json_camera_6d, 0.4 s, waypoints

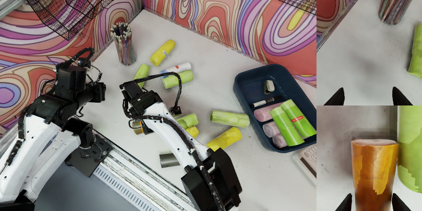R -28 67 690, 4 26 96, 26 93 -27, 52. L -242 -72 666, 6 -34 94, 100 5 -4, 60. Camera 699, -1 -39 -92
{"right": {"position": [-0.028, 0.067, 0.690], "rotation": [0.965, -0.262, 0.029, 0.260, 0.928, -0.265], "gripper": 0.052}, "left": {"position": [-0.242, -0.072, 0.666], "rotation": [0.037, -0.938, -0.344, 0.998, 0.054, -0.040], "gripper": 0.060}}

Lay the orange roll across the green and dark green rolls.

{"right": {"position": [-0.027, 0.070, 0.695], "rotation": [0.964, -0.264, 0.027, 0.261, 0.924, -0.279], "gripper": 0.000}, "left": {"position": [-0.242, -0.072, 0.666], "rotation": [0.036, -0.939, -0.343, 0.998, 0.053, -0.041], "gripper": 0.061}}
